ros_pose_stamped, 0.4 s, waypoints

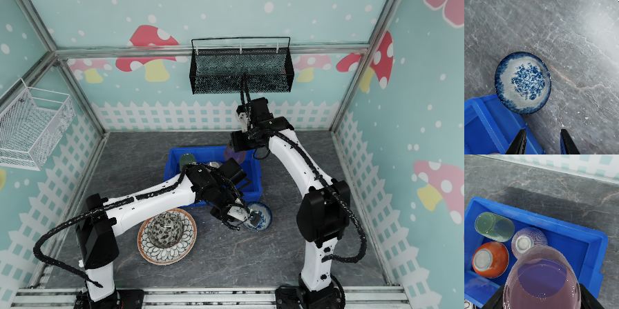R 457 -100 236, 49 38 -78, 39 -90 -19, 63. L 223 -91 156, 3 -42 -91, -79 55 -28, 28. Camera -127 -69 884, 64 0 -77, -1 -100 0
right_pose: {position: {x: 0.4573, y: -0.0998, z: 0.2361}, orientation: {x: -0.929, y: -0.163, z: -0.292, w: 0.155}}
right_gripper: {position: 0.0627}
left_pose: {position: {x: 0.2232, y: -0.0911, z: 0.1560}, orientation: {x: 0.431, y: -0.876, z: 0.201, w: 0.081}}
left_gripper: {position: 0.0279}

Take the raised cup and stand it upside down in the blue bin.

right_pose: {position: {x: 0.4804, y: -0.1057, z: 0.2201}, orientation: {x: -0.939, y: -0.183, z: -0.281, w: 0.081}}
right_gripper: {position: 0.0215}
left_pose: {position: {x: 0.2217, y: -0.0949, z: 0.1237}, orientation: {x: 0.376, y: -0.916, z: 0.142, w: -0.007}}
left_gripper: {position: 0.0275}
